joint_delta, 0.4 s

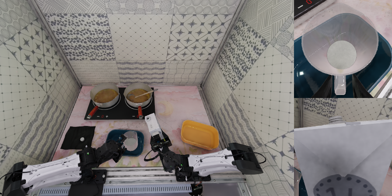R joints 86 57 16 39 71 -15, 175 -90 220, 97 26 -3, 25 -92 29, 50. L joints -65 44 20 -24 -15 -15, 137 111 83, 50 -48 -72, -70 -72 -1, 34. Camera -127 -21 890, 63 -2 -78, -2 -100 1

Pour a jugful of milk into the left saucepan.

R500500502509469500457 L502499499506504503501
